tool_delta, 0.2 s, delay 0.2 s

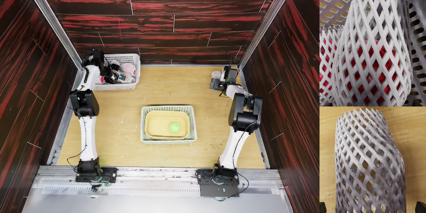R 365 864 636, 8 75 66, 98 7 -20, 88. L -281 849 703, 45 81 38, -34 55 -77, 71. Camera 916, -2 87 49, 100 2 0

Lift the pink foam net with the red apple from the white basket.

R524494446502504499501 L498500527501499501512
